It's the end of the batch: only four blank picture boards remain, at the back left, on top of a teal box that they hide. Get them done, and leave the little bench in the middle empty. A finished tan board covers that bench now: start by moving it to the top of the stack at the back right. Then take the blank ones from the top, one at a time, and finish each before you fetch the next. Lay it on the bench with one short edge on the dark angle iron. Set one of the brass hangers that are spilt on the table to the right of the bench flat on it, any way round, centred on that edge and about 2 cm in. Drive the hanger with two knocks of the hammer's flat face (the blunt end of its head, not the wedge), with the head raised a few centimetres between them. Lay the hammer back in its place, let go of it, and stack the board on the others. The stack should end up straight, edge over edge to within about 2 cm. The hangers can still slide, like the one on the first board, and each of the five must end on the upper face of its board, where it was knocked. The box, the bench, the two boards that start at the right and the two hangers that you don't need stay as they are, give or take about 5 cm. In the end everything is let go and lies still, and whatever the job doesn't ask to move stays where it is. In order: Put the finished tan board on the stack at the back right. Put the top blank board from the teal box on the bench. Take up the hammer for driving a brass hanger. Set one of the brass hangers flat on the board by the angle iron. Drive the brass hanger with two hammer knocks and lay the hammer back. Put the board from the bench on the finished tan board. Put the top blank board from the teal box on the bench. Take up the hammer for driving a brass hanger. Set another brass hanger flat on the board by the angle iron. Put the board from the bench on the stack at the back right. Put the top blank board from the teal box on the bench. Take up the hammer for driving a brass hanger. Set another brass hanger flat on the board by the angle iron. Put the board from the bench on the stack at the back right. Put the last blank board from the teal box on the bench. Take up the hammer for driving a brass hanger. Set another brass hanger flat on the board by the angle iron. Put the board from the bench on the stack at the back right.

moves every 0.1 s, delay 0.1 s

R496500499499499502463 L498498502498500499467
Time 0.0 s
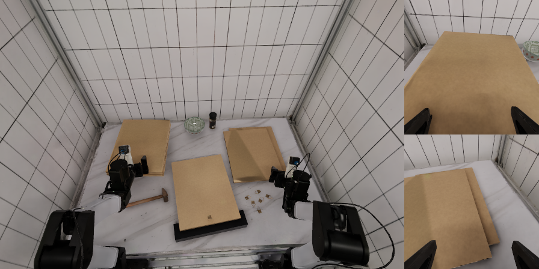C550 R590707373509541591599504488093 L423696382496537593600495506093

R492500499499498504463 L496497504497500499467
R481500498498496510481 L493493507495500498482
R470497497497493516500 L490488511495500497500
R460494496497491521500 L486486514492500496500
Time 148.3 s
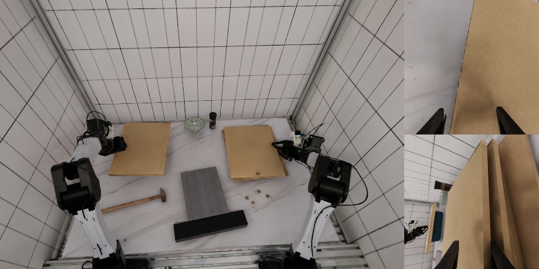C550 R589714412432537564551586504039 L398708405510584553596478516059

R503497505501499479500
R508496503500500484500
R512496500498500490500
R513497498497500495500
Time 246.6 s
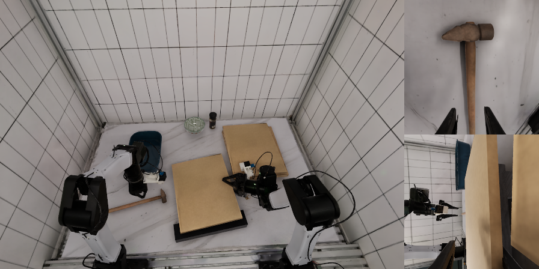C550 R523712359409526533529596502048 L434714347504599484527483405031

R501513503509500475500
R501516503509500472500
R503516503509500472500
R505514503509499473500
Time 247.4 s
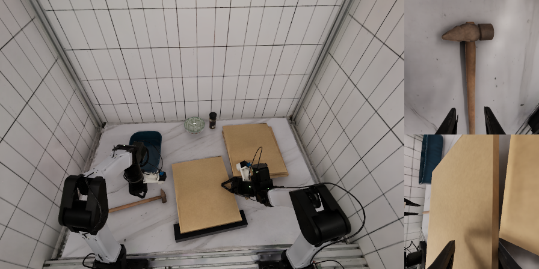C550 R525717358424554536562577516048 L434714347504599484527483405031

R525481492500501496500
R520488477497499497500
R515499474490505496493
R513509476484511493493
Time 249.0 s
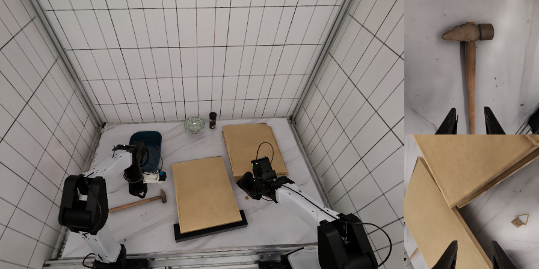C550 R541710353469586541573549452042 L434714347504599484527483405031

R525515483478528485500
R525514482478527484500
R525514482479527484500
R525514481479526484500
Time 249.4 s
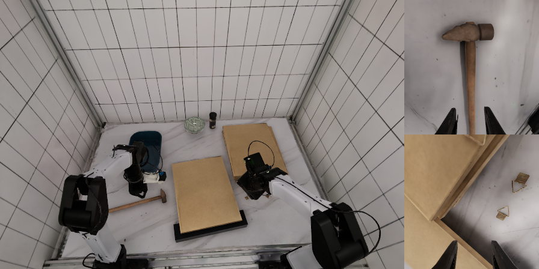C550 R544712352483593532565535432042 L434714347504599484527483405031

R522511481483520486500
R521510481485518487500
R520509481486516487500
R519509483485516487500
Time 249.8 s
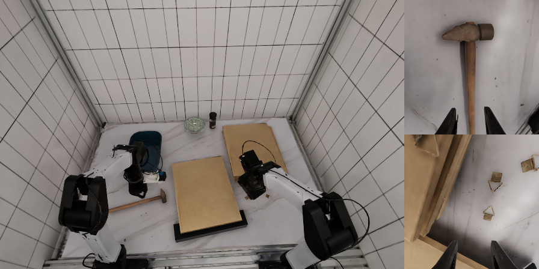C550 R547715351495597522554521419042 L434714347504599484527483405031

R517508484487514488500
R517507484487513488500
R517507482487513488500
R516505484489510489500
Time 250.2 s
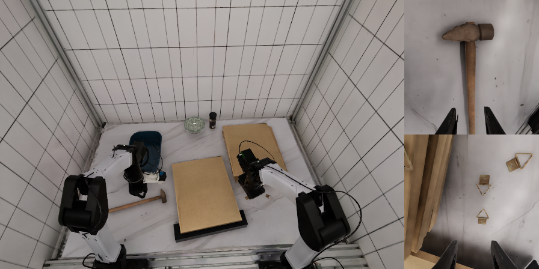C550 R549717351502599514544512411042 L434714347504599484527483405031

R515504484491507490500
R514501484493505491500
R513500486493504491500
R512500486493503491500
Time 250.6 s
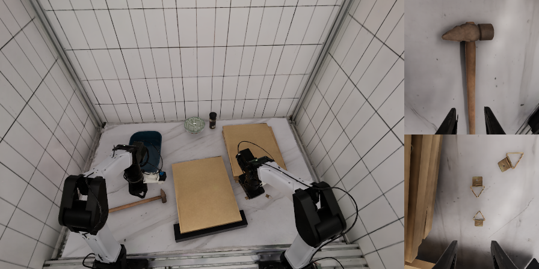C550 R549718350504599512541509409042 L434714347504599484527483405031

R512500487493502492500
R510501487494502493500
R509502488495501495500
R506501491496501496500
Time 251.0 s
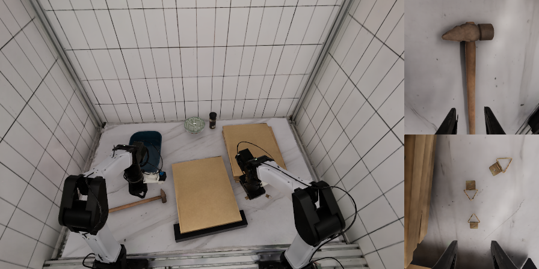C550 R551718349509599509540505408042 L434714347504599484527483405031

R503501494497500498500
R501501497
hold
hold
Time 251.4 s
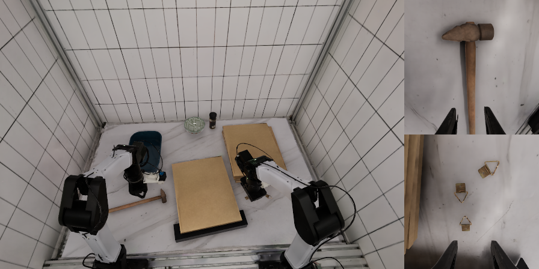C550 R553718347512599506539500408042 L434714347504599484527483405031

R499499502
R499499501
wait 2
R498504502 L500505500
R498508504 L501509499
R497516507 L501519497
R497521508 L501527493
R497520508 L501527491
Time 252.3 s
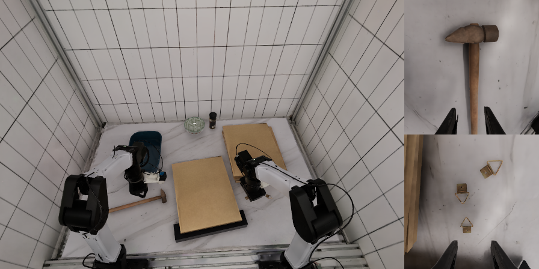C550 R552720348513599505539500408042 L434716348504599485527484405031

R498518505 L501524494
R499516502 L502520497
R500516499 L502517497
R501516498 L502516495
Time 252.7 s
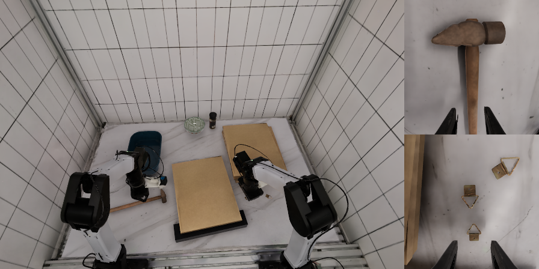C550 R551724350512599507539501408042 L434723346504599484527484405031

R501515497 L502514495
R501515497 L502514494
R501513497 L502512494
R501513497 L502512493
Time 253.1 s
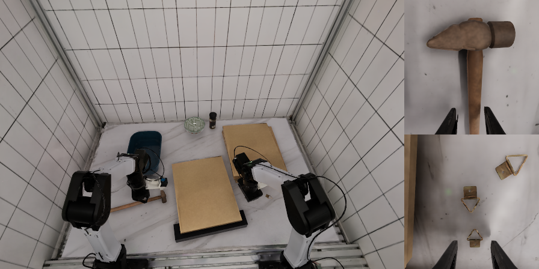C550 R551727350512599507539502408042 L434726346504599485527485405031

R501512497 L502511493
R501511496 L502509493
R501509496 L501507493
R502508495 L501505493
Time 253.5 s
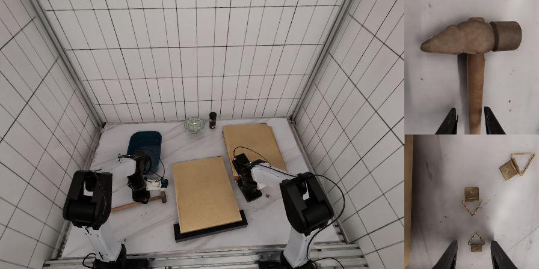C550 R551729351512599507539502408042 L434728347504599486527485405031

R502507495 L501505493
R502507495 L501505492
R502507495 L501505492
R501505496 L501504493
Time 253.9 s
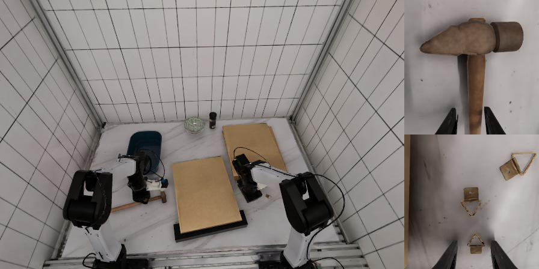C550 R551729350512599507540502408042 L434728346504599485527485405031

R501503498 L501502496
R501503498
R501503498
R500503498
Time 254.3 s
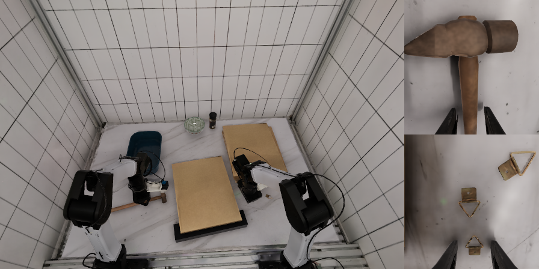C550 R551729350512599507540502408042 L434729345504599484527483405031

R500503498
R501503498
R501503498
R500503498
R501503498
R501503498
R501502498500500500470 L500500500500500499469
R501501498500500500470 L500500500500500499469
R501501500500500500484 L500500500500500499486
R501501500500500501494 L500500500500500499485
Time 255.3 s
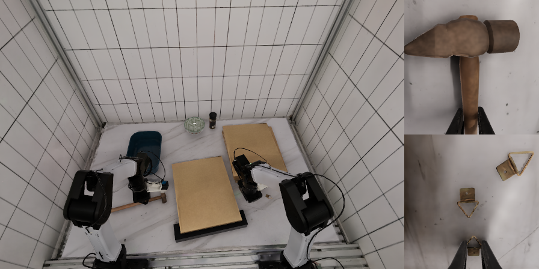C550 R552730350512599507540501408019 L434729345504599484527484405015

R501501500500500500494 L500500500500500499485
R500501499500500500494
R500496499500500500504
R501491499
R501479499
R501467499
R490458494501495501500
R479453491502490501500
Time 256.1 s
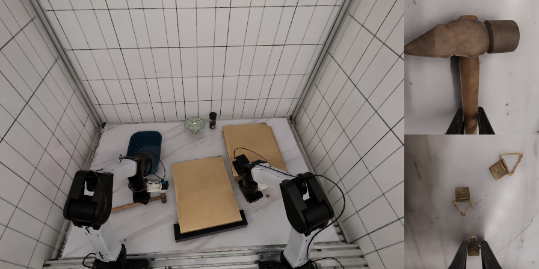C550 R552726349513599505540499408020 L435729345504599484527484405015

R472456484502487501500
R468462479500484501500
R469467476500484500500
R472470479500485500500
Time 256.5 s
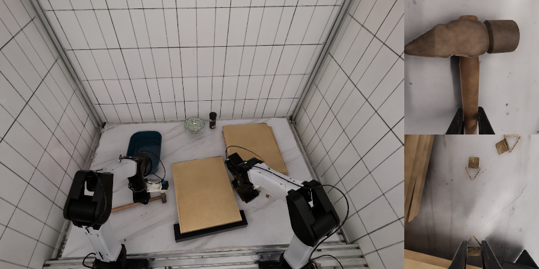C550 R542717343511599508554501416020 L435729345504599484527483405015

R469473479500484501500
R467474479501483501500
R471477481501485501500
R469480480501484502500
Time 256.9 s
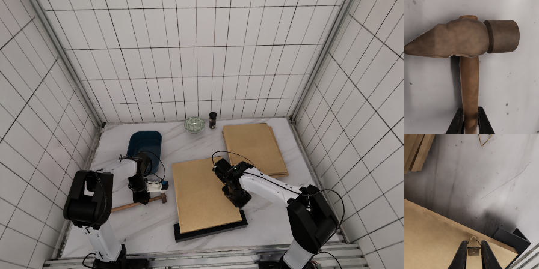C550 R533713337511599509566499425020 L435729345504599484527483405015

R467482480502484502500
R470484482502485502500
R467486481502484502500
R466489482501484502500
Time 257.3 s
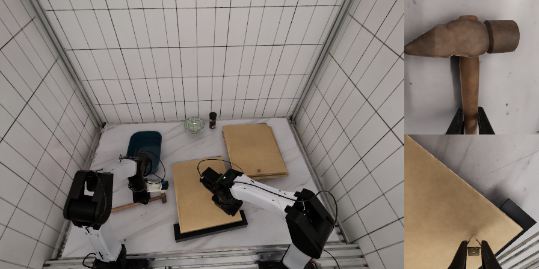C550 R522711329509599511579500439020 L435729345504599484527483405015

R470491484501486502500
R467495482500485501500
R466499481500484501500
R472498486500487501500
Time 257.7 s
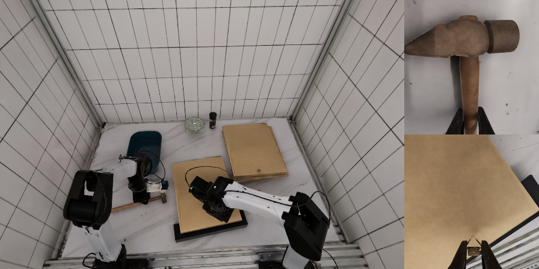C550 R514711324507599512587500451020 L435729345504599484527483405016

R478497490500490502500
R482495495501493502500
R485499498501495503500
R487503500501496503500
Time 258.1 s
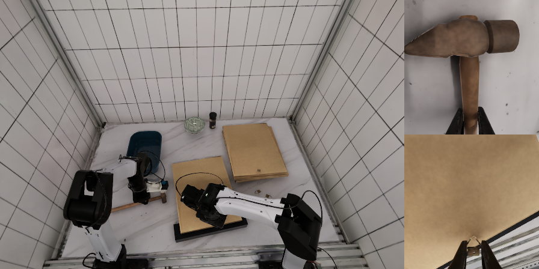C550 R509712320506599512592499460020 L435729345504599484527483405016

R491507501501498502500
R494511500
R497512499
R497510499
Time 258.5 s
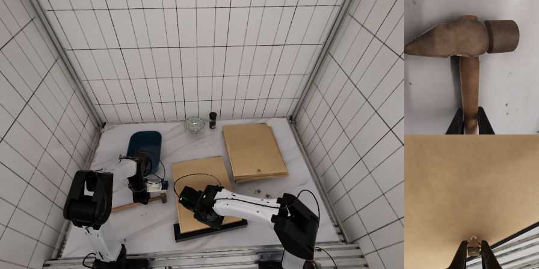C550 R507715320505599513592501462020 L435729345504599484527483405016

R496504499
R496501500
R496501500500499501514
R496501499500499501511
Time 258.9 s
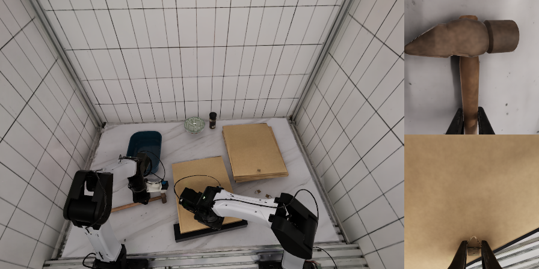C550 R507716320506599513592500462021 L435729345504599484527483405016

R495501500500499502507
R493501501501499503500
R493501501501499503500
R493501501501499503500
R493499501501499503500
R493498501501499503500
R493495501
R493491501501499503500
R494483501
R494475501501499503500
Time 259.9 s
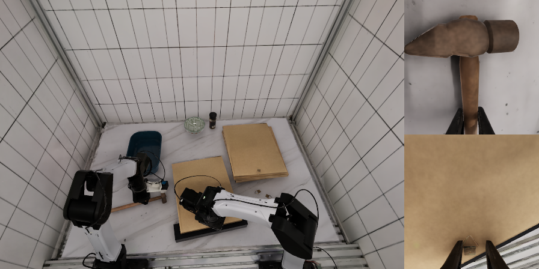C550 R508716319506599513592499462030 L435729345504599484527483405016

R501474510506498508525 L500492500
R513477518511497512525 L500485500
R522478524514497515514 L500470500505500501490
R523477530517497516500 L500456503511499503490
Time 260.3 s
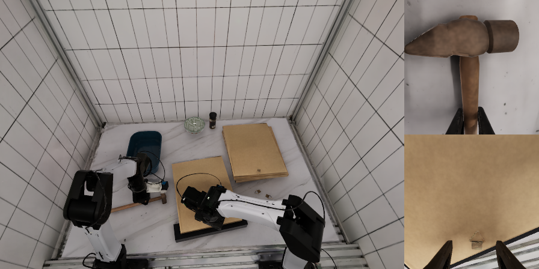C550 R508713321498599517593508465054 L435729344505598483526482405016

R513478529515497514500 L499453504513498504490
R509479528516496513500 L508457496514498506490
R510479528516496513500 L516466488513497507490
R512479526515497512500 L517474485512496508490
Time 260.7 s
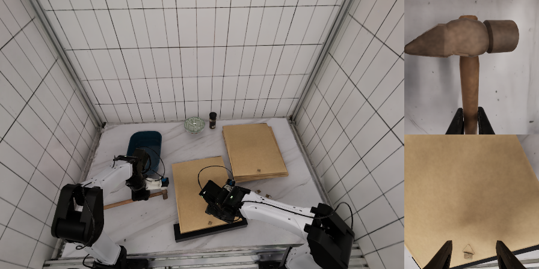C550 R514710328484595528592525468055 L439718344507600496522495403016

R511477525515497513500 L519477485513494508490
R508477524515496514500 L520479489514491508490
R509478523514496514500 L525481489516491508490
R506480519512496511500 L518483495515490507490
